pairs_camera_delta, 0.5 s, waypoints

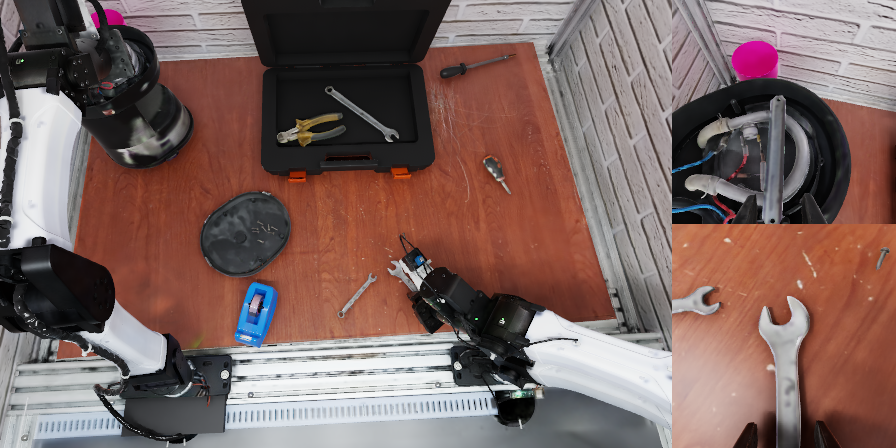R 165 135 842, -34 -10 94, 78 -58 22, 31. L -380 -281 695, -23 -46 86, 96 -27 11, 25. Camera 856, 1 -35 -94

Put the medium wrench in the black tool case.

R: position x=+0 y=+1 z=+5 rotation rx=+0.1 ry=-0.5 rz=+0.4 grip=+1 | L: position x=+0 y=+0 z=+0 grip=-1
